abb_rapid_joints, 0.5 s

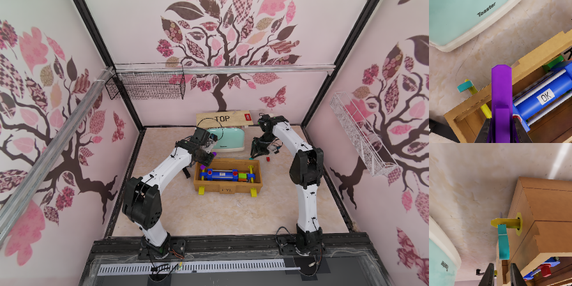R joints 13 129 120 -81 -23 100, 413 -144 117, -8 39 -92, -100 -7 6, 17. L joints -27 97 82 -47 5 8, 364 98 165, 39 -30 -87, -60 -80 1, 19. Camera -128 71 888, 64 -1 -77, -2 -100 -1
T_ROB_R: MoveAbsJ [13.1,128.9,120.1,-81.1,-23.3,99.5], vmax, fine, tool0;
T_ROB_R: g_MoveTo 16.6;
T_ROB_L: MoveAbsJ [-27.2,97.1,82.2,-46.6,5.1,7.7], vmax, fine, tool0;
T_ROB_L: g_MoveTo 19.0;

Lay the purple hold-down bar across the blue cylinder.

T_ROB_R: g_MoveTo 15.9;
T_ROB_L: MoveAbsJ [-34.0,98.3,81.6,-44.3,6.9,11.4], vmax, fine, tool0;
T_ROB_L: g_MoveTo 0.3;
